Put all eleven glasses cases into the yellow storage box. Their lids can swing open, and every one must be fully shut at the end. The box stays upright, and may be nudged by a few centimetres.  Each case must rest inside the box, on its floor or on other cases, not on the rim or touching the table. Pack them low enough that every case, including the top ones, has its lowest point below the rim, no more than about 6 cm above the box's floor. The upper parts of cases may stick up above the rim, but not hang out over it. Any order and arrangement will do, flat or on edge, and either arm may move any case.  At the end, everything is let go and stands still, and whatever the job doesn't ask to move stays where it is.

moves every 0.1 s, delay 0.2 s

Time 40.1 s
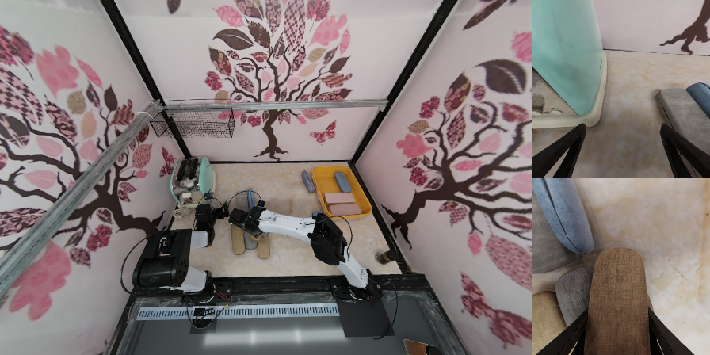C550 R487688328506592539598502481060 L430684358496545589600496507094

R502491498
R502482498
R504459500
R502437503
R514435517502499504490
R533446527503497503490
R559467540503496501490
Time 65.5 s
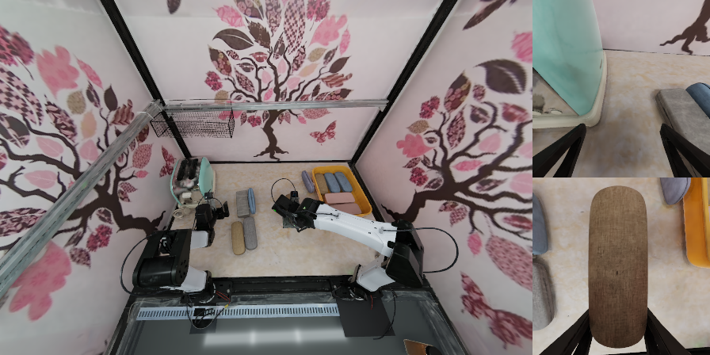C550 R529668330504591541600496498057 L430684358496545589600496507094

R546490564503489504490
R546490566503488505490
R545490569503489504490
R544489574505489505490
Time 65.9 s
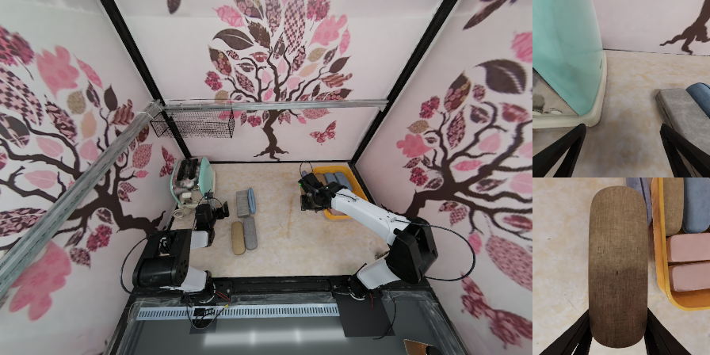C550 R554668351504592539600497498057 L430684358496545589600496507094

R544487575506489505490
R546486575506489504490
R540486568506489504490
R533488558505490504490
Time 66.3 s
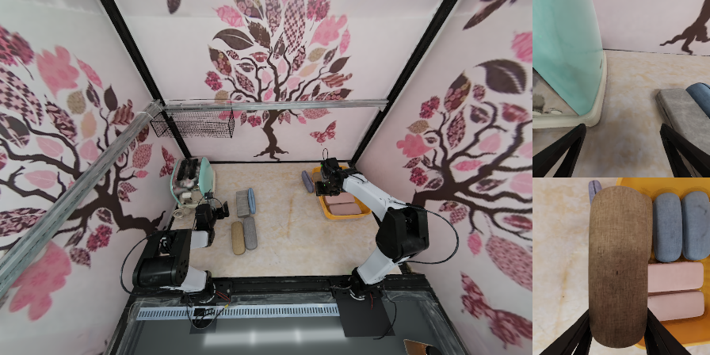C550 R574668372502592538600498500057 L430684358496545589600496507094

R516490536504491504490
R503491522503492504490
R494492511503493504490
R492491510503494504490
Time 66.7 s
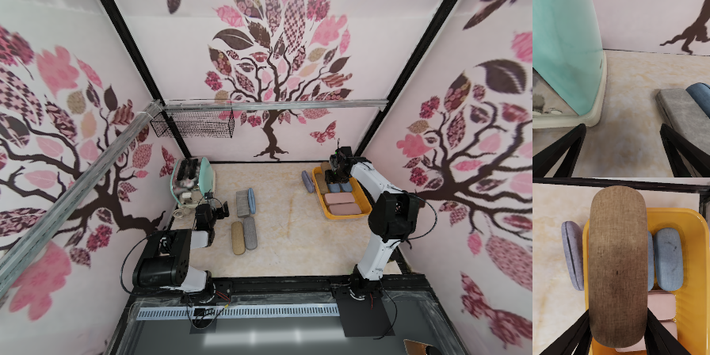C550 R585668385501591540600498502057 L430684358496545589600496507094

R492491511504496504490
R492491511504496503490
R492491512504497503490
R493491512504497503490
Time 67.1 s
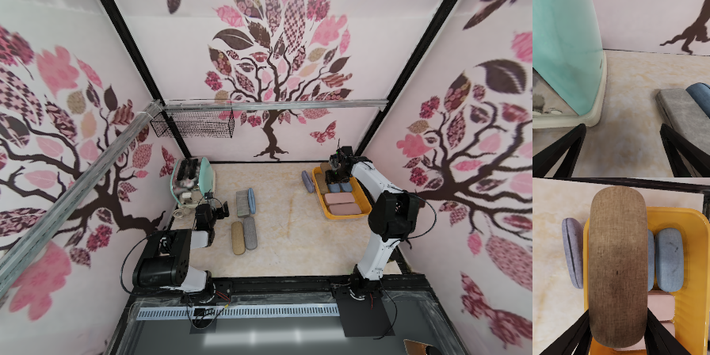C550 R585668384500592539600498505057 L430684358496545589600496507094

R494492510504498503490
R496495506503498503490
R497497504
R499498503
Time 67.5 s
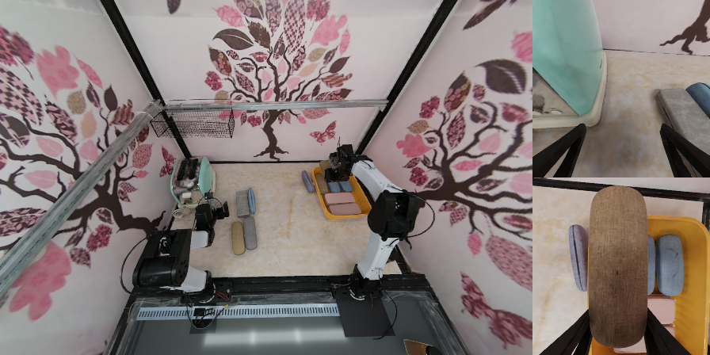C550 R584666386497591541600500507057 L430684358496545589600496507094

R499498503
R500498503
R500499502
hold
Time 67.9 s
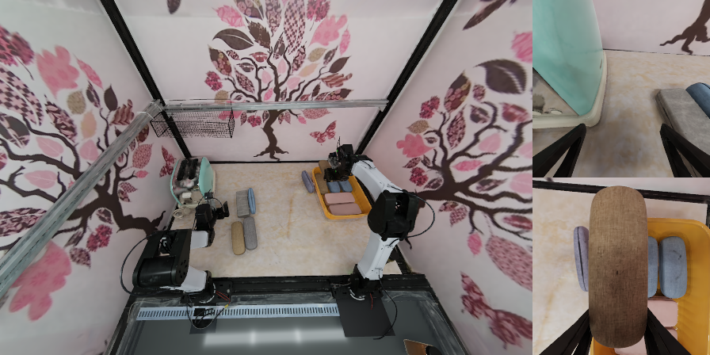C550 R583666387495591542600501508057 L430684358496545589600496507094

hold
hold
hold
R500510498493500499490
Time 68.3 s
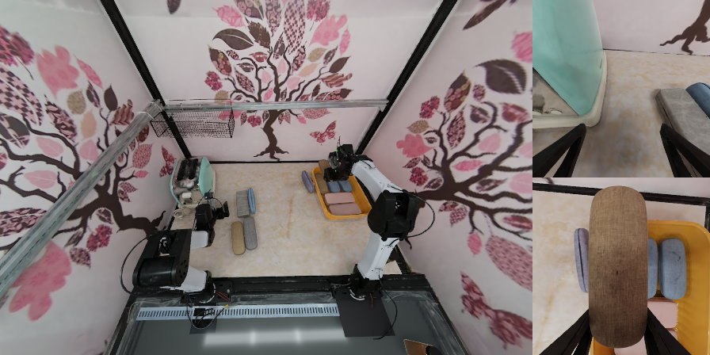C550 R583666387495590543600501508057 L430684358496545589600496507094

R499519496487500498490
R499534494486500498490
R500547487485500498490
R500544483488500499490
R500537485492500499490
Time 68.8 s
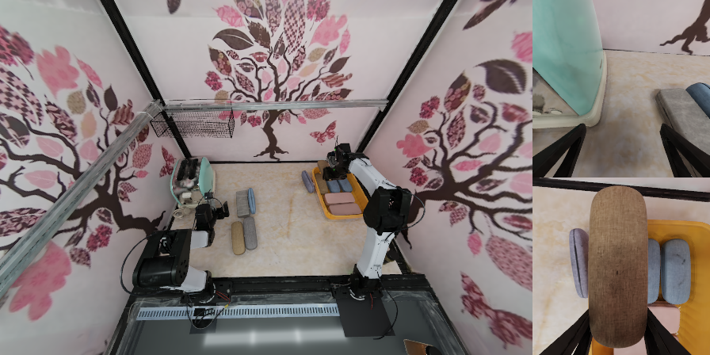C550 R583671390495593536600502508057 L430684358496545589600496507094

R500528490495500499490
R500523494
R499518499
R499518500497500499490
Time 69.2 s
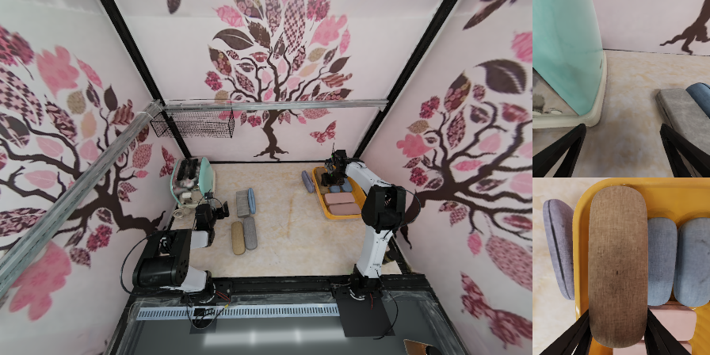C550 R583679387495595532600502508057 L430684358496545589600496507094

R499516501497500499490
R499512502497500499490
R499505502498500499514
R499504501498500499514
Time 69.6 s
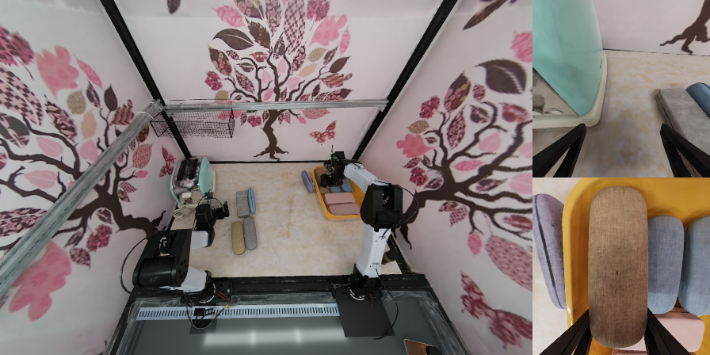C550 R583683388495595531600502508057 L430684358496545589600496507094

R498504499498500499513
R499506496
R499508494496500499500
R499508493496500499500
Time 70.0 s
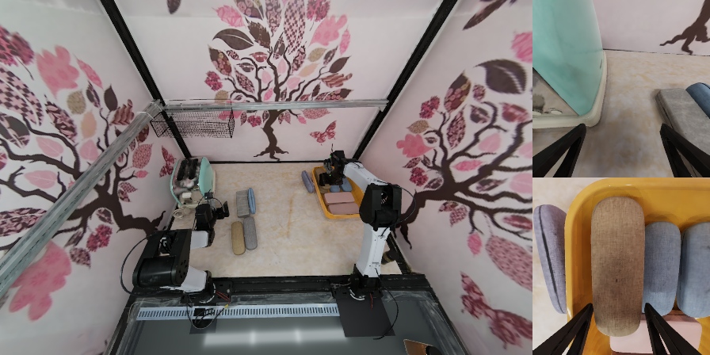C550 R583682390496594533600502508069 L430684358496545589600496507094

R499505493496500499500
R499501493497500499500
R500481494
R501462495
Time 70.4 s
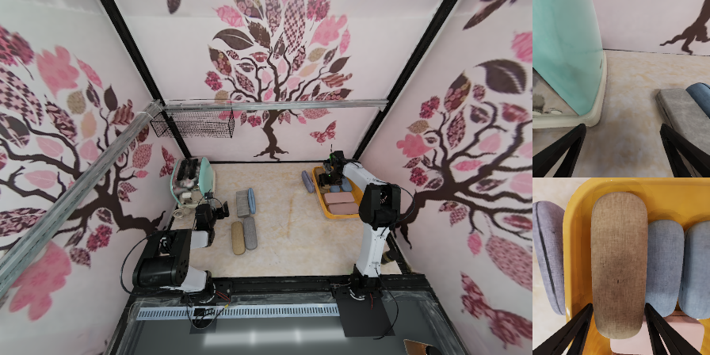C550 R583683390496595531600502509069 L430684358496545589600496507094

R491442494
R481435489499500501500
R456454476498500503500
R437475466497500505500
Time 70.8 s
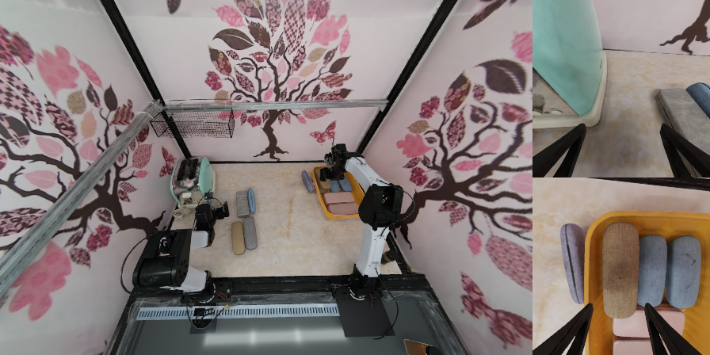C550 R581670392496594535600501509069 L430684358496545589600496507094

R422492460497500506500
R417492463501501507500
R419490470504504508500
R421486477508506509500
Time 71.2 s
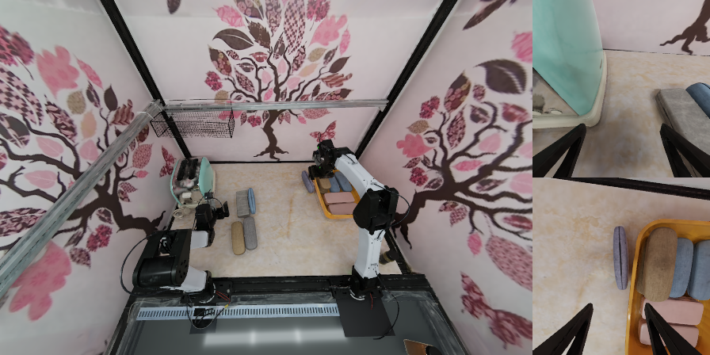C550 R559663385491594533599505515069 L430684358496545589600496507094

R422485480509506510500
R422486481509506510500
R421486481509507510500
R421487483508507510500
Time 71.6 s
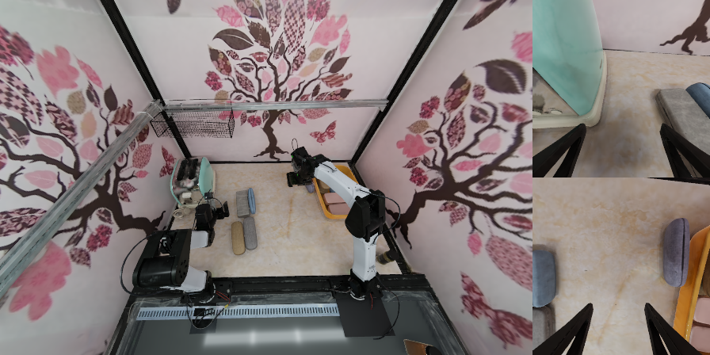C550 R529663376483592535598510519069 L430684358496545589600496507094

R419489487508507510500
R418495489507507509500
R424505488506507508500
R429512488505507507500
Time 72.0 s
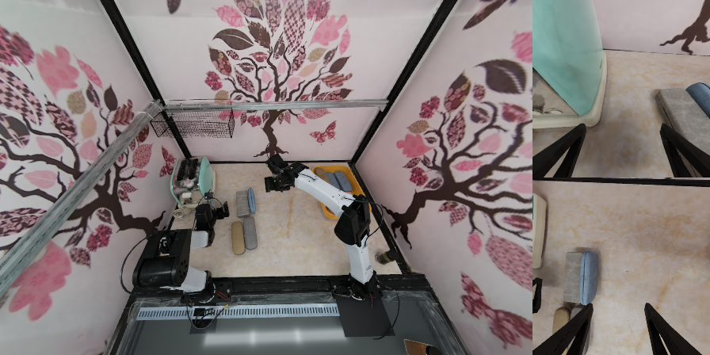C550 R497660367474587543596519521069 L430684358496545589600496507094

R452513493504508505500
R470510500504508504500
R490504505503507503500
R500497510503507503500
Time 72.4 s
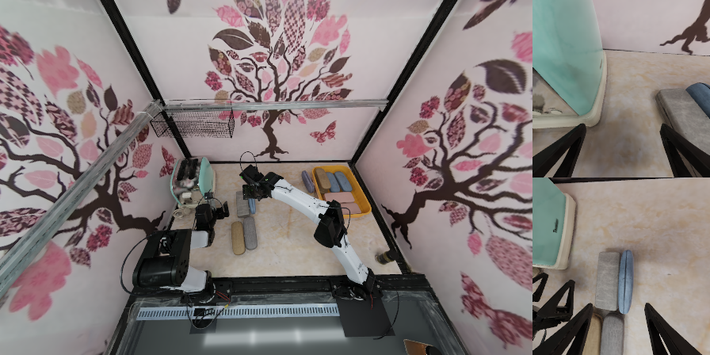C550 R476665361470584545595523522069 L430684358496545589600496507094

R503494511503505502500
R503494509503504502500
R503495509502504502500
R504496508502504501500
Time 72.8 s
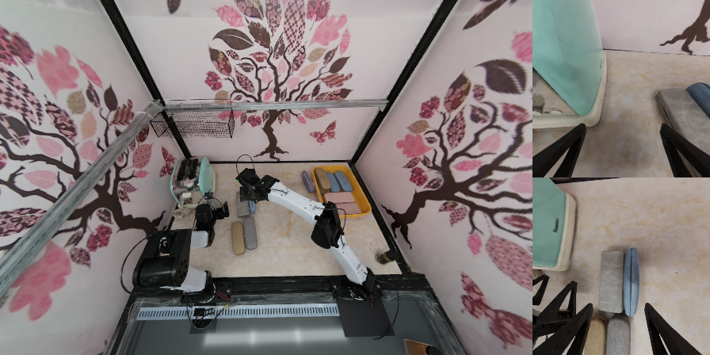C550 R474666360470583546595523519069 L430684358496545589600496507094

R504497507502503501500
R503497506
R503498504
R502499501
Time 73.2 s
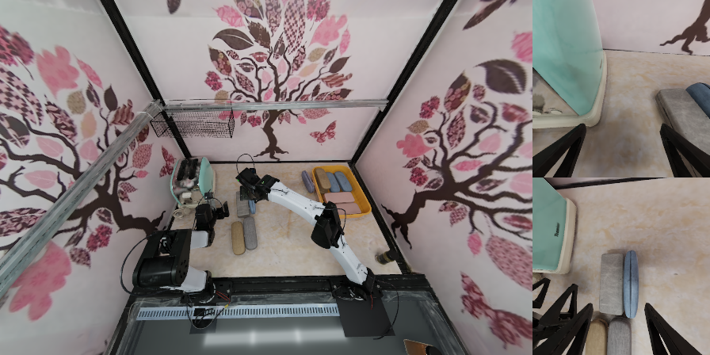C550 R474665362470582549595524517069 L430684358496545589600496507094

hold
R501500498
R501500498
R501500498
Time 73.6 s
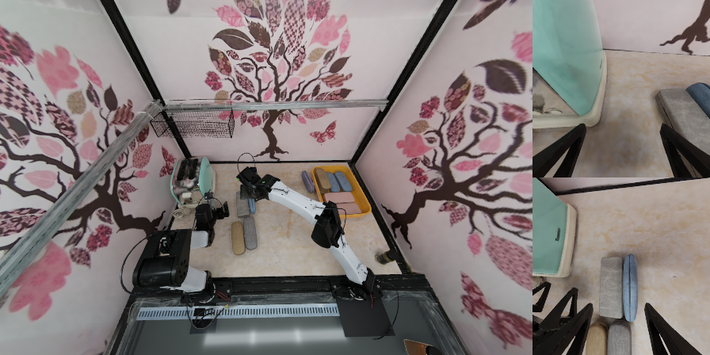C550 R474665363470582549596525517069 L430684358496545589600496507094

R501500498
R501499498
R500497499
R500496499
R499494500
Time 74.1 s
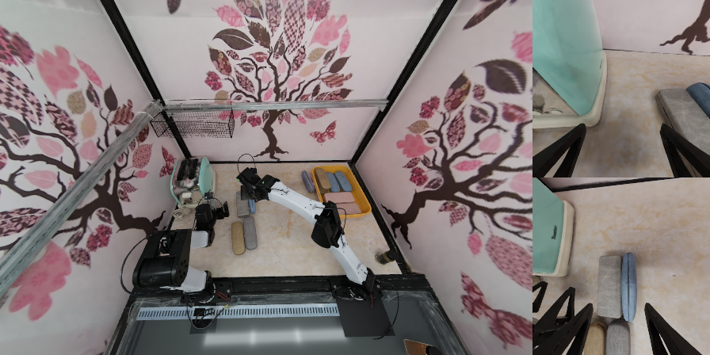C550 R475667363471582549596524516069 L430684358496545589600496507094

R499495500
R501513505
R503532510500501501500
R504552511
R501561512
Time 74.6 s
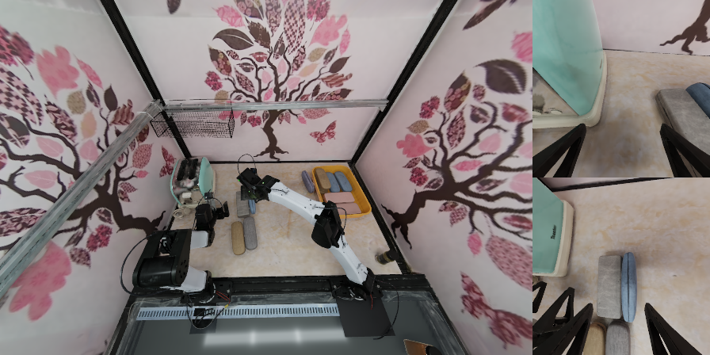C550 R476670363472583549596523516069 L430684358496545589600496507094

R496549510502500503500
R491535508503499504500
R489521507503498504500
R492517505
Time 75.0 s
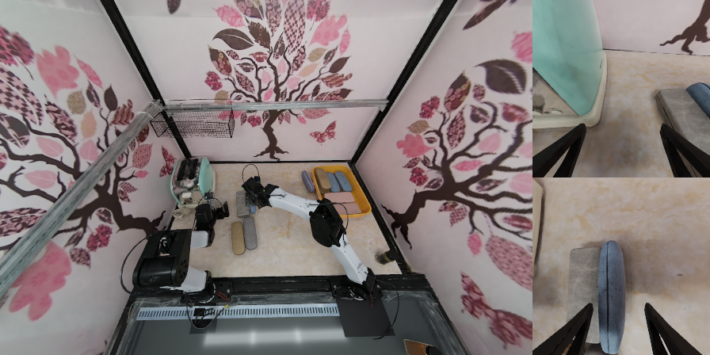C550 R479685364474584548597522514069 L430684358496545589600496507094

R495516502
R498517500
R499519499498498498500
R500519498497498497500
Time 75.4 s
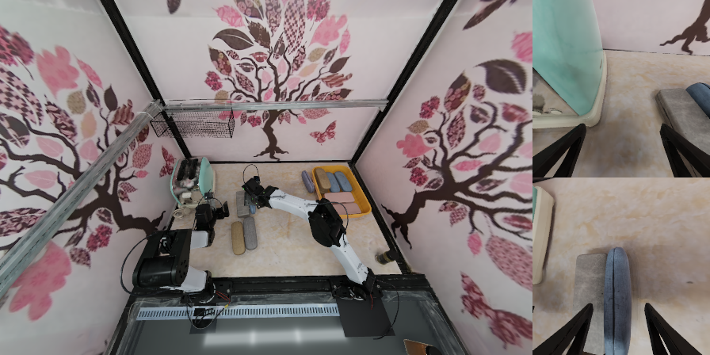C550 R476684366470580551595526515069 L430684358496545589600496507094

R500518498497499497500
R500516499498499498500
R500508499499499499460
R500500500500500500460
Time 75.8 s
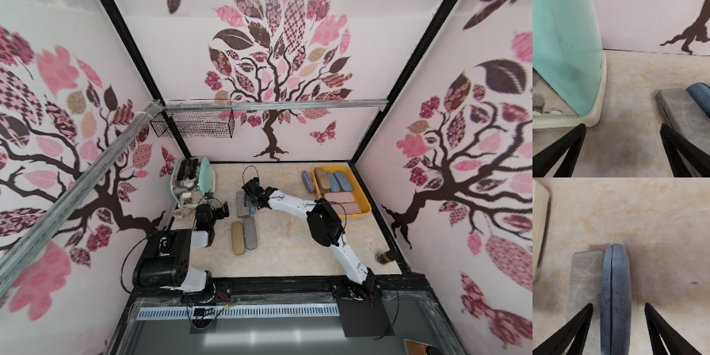C550 R476688366471582550596525515069 L430684358496545589600496507094

R500497501500500501460
R500498500500500500463
R501498500500500500463
R501498501500501500463
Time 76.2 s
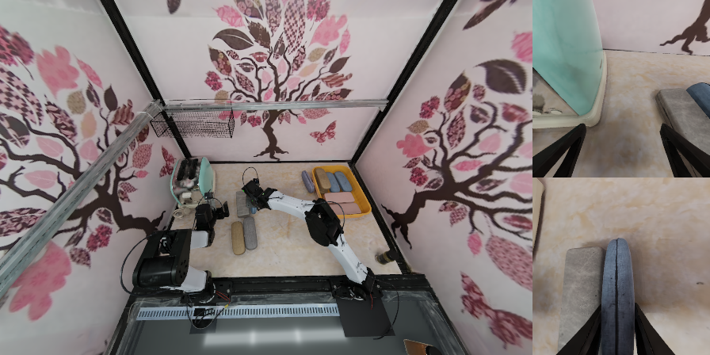C550 R476690365471582549596524516038 L430684358496545589600496507094

R501498501
R501498501
R503489501
R504480501
R509455502
R513431503
R524411507
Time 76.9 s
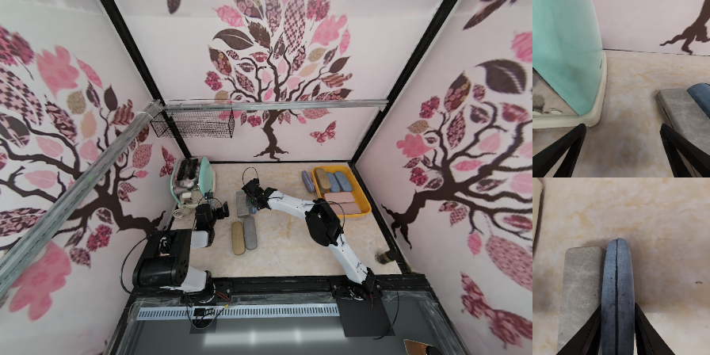C550 R477689365472583548596523515038 L430684358496545589600496507094

R534399508503500502490
R556413512504500500490
R573434516504500498490
R586463517502499496490
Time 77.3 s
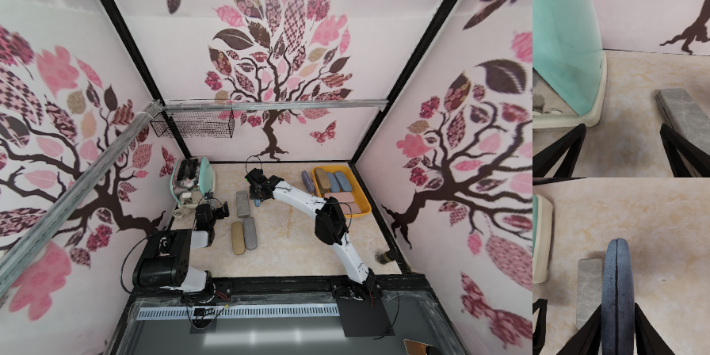C550 R484671369474584548596523514038 L430684358496545589600496507094

R589484519501499494490
R585492520501498494490
R578489521503496496490
R575483523506495497490
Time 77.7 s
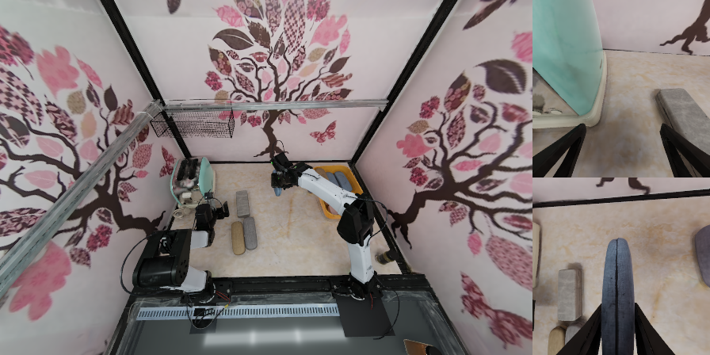C550 R514661376481585549598517509038 L430684358496545589600496507094

R575477525508495498490
R575476526508495498490
R575478526508495497490
R575481525507494497490
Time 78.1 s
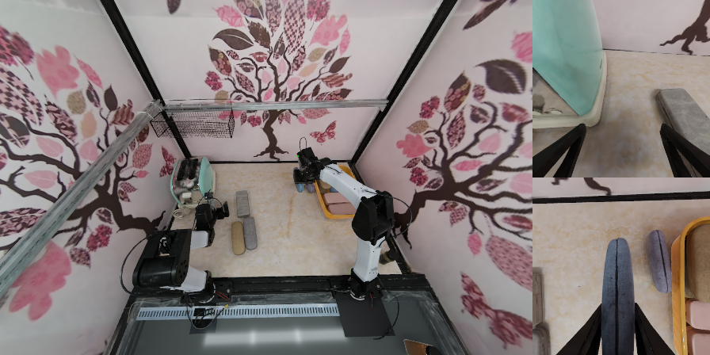C550 R543663384487587547599511506038 L430684358496545589600496507094

R575482524507494496490
R574482525506494496490
R574482528506494495490
R565486528505494495490
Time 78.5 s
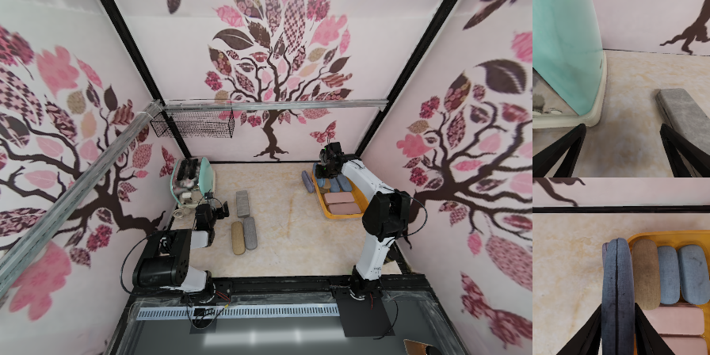C550 R572661391492587549600507504038 L430684358496545589600496507094

R557495523502494496490
R533499513500493497490
R513498507500493499490
R498495502501494500490
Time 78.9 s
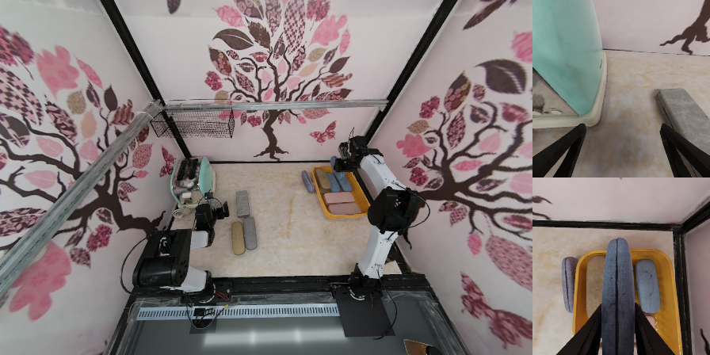C550 R600659400498585553600501504038 L430684358496545589600496507094

R491493503502495501490
R491492504503496502490
R491492504503497502490
R492492504503497502490
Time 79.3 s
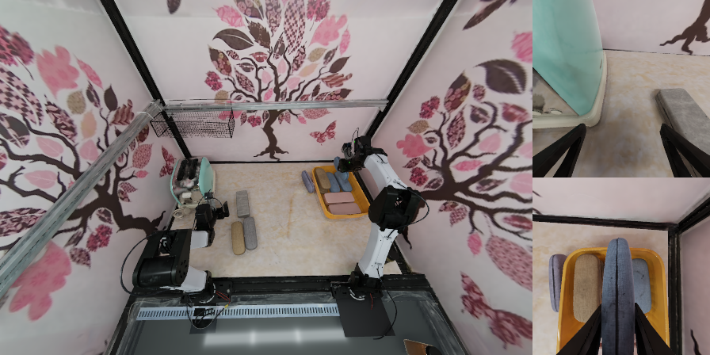C550 R602660400497586551600500506038 L430684358496545589600496507094

R492492504503497501490
R493492504502498501490
R494493504
R495494503
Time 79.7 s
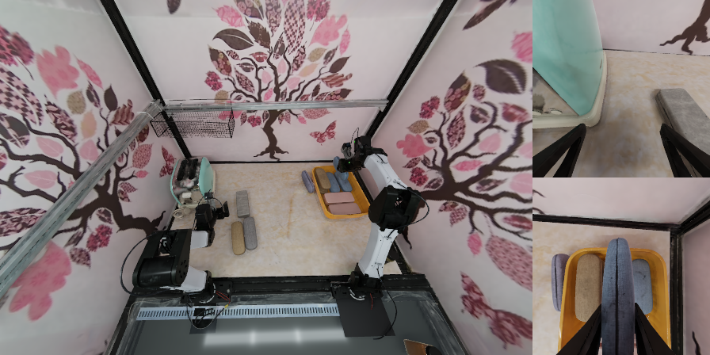C550 R601659400496586551600501507038 L430684358496545589600496507094

R497500501
R499503499
R501502499
R501502499
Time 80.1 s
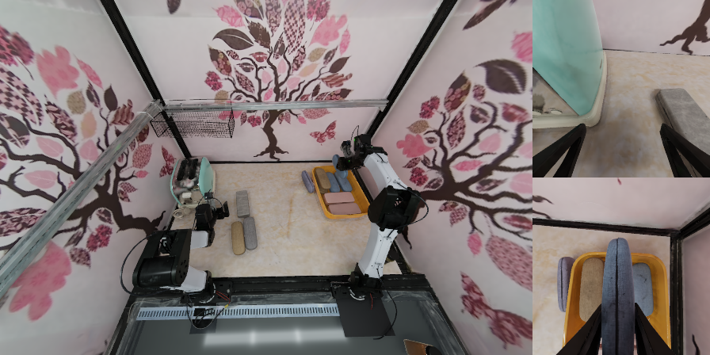C550 R599657401495584553600501509038 L430684358496545589600496507094

R501502499
R501502500
hold
hold
hold
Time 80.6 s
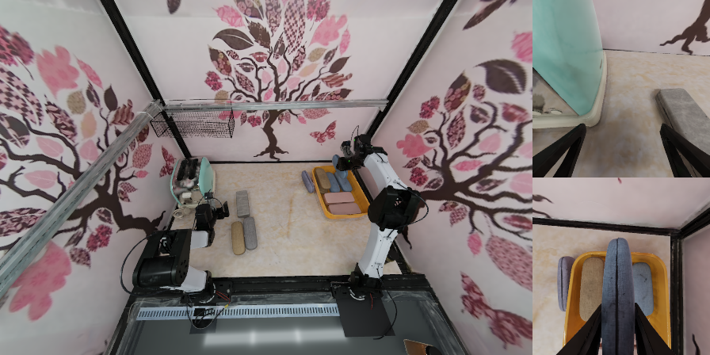C550 R599657401494585553600501509038 L430684358496545589600496507094

hold
hold
hold
hold
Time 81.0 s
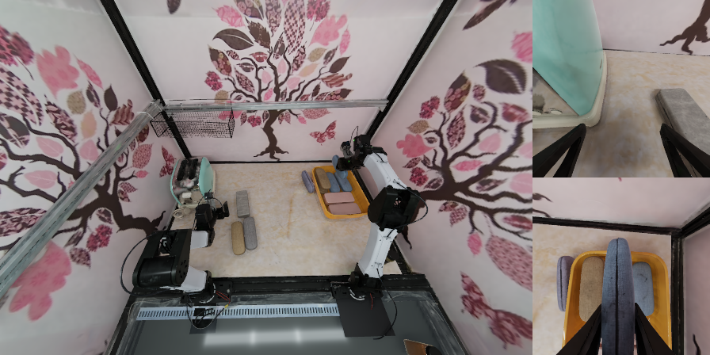C550 R599658401494585553600501509038 L430684358496545589600496507094

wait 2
R500510499
R500519499
R500540499
R500552499
R500542502503499499490
R501525506506499499490
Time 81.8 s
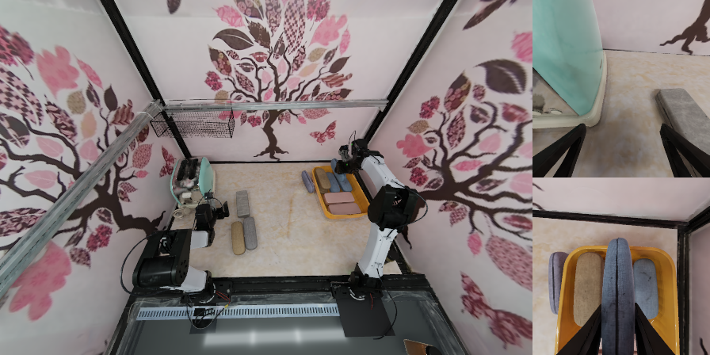C550 R599667399494587549600502509038 L430684358496545589600496507094

R502509511508500499490
R501508509507500499490
R501510505505500499490
R500513502503500500490
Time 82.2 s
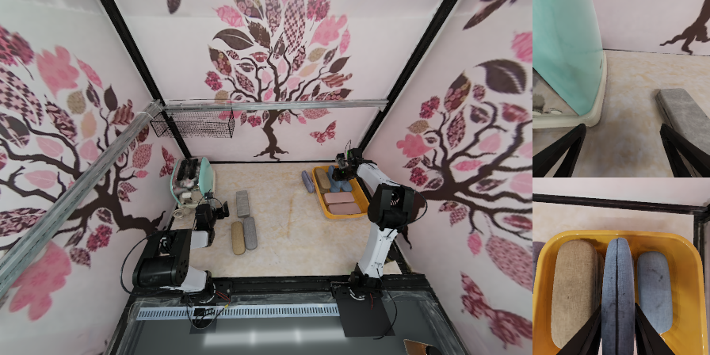C550 R599677400494586551600502509038 L430684358496545589600496507094

R500511501
R500509501
R500507500
R500508499
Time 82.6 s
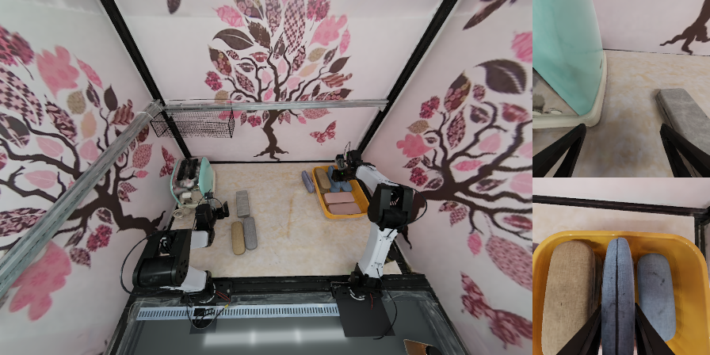C550 R599679400494585552600501509038 L430684358496545589600496507094

R500508498500499500514
R500508498500500500514
R500508497500500500513
R500509496
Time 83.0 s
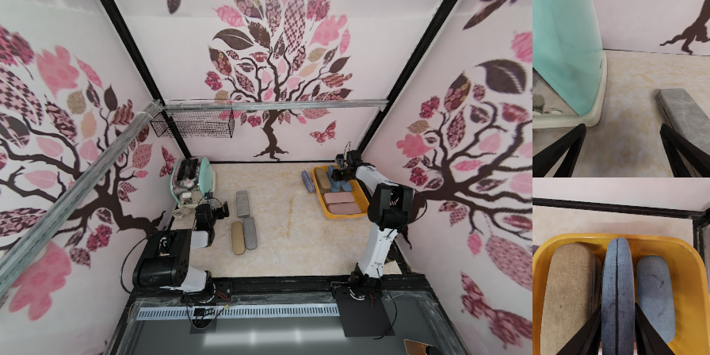C550 R599679401495584554600501509050 L430684358496545589600496507094

R500508495
R500503498
R500497500
R500494500
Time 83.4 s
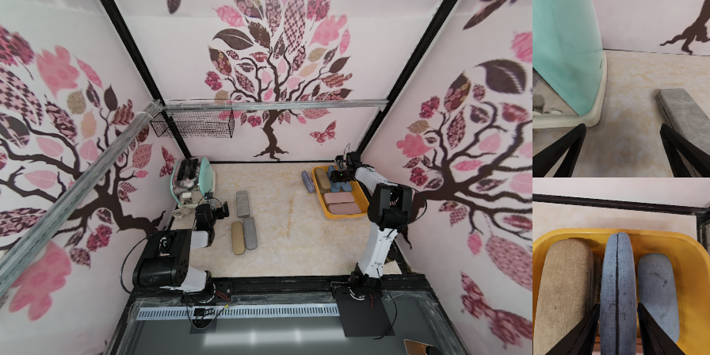C550 R599681400495585553600501509050 L430684358496545589600496507094

R500476499
R500457499
R498440499
R496429497
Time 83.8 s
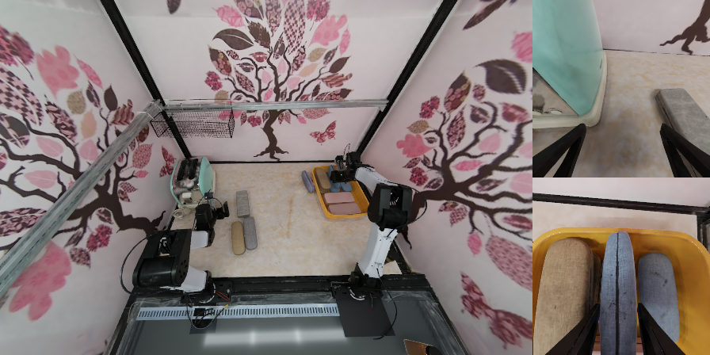C550 R599680400494585553600501509050 L430684358496545589600496507094

R479446481498499501500
R461464466496499501500
R439480451495499502525
R427489444495499502525
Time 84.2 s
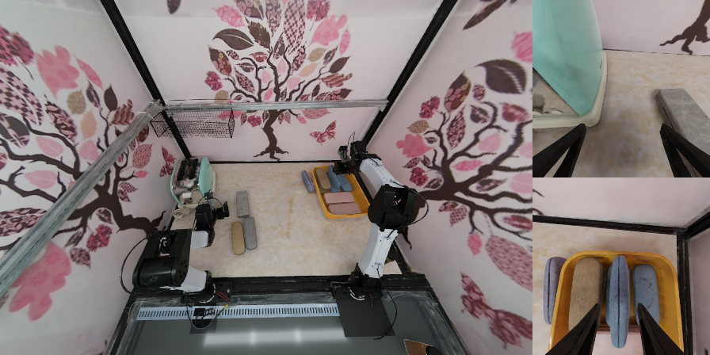C550 R596664400494584555599501510050 L430684358496545589600496507094

R425492444496501502513
R429490449498503502500
R432488452500505502500
R434488453501506503500
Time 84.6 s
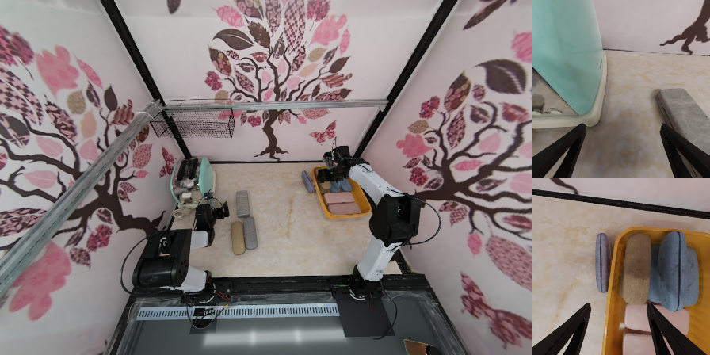C550 R568664382488587547598504517075 L430684358496545589600496507094

R434488453501506503500
R434488453500506503500
R435489453500507502500
R437491451499507502500
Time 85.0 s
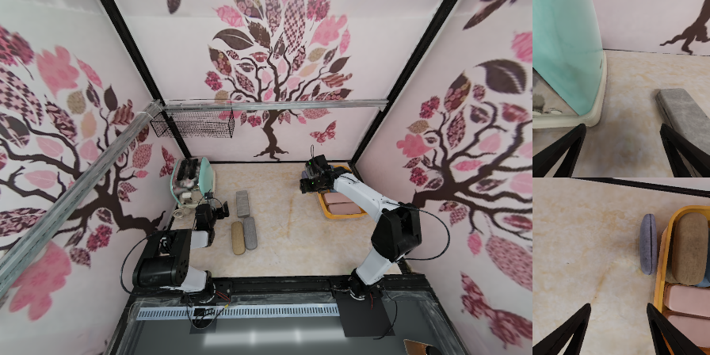C550 R546663368485588545598506520075 L430684358496545589600496507094

R438492449498508501500
R439491451498508501500
R438490455498508501500
R437494456498508501500
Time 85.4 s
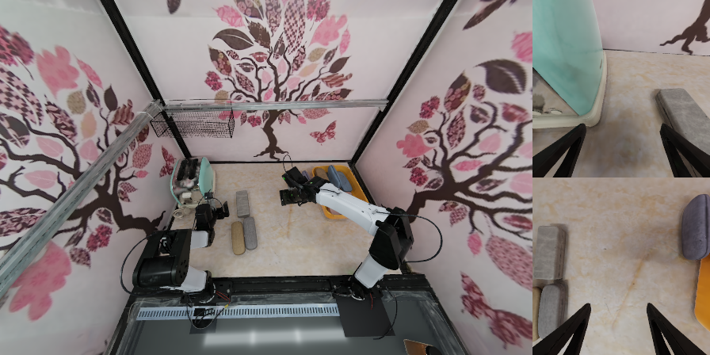C550 R517662349481588543597510522075 L430684358496545589600496507094

R438503455497508500500
R439509454497508499500
R445521459497507498500
R451531463498507498500
